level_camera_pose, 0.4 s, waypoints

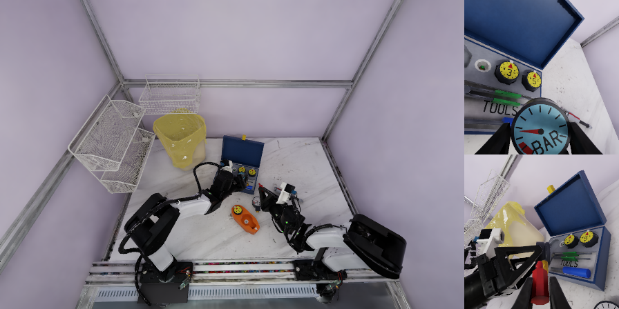R 143 733 408, -44 5 90, 65 71 28, 14. L 53 767 488, 53 46 72, 77 -61 -18, 51. Camera 901, 1 77 64, 100 -2 0
R536683352456505590565571528014 L513692372553546572577439482051

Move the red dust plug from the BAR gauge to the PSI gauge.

R550689351457527586574565516000 L513692372552546572578440482010
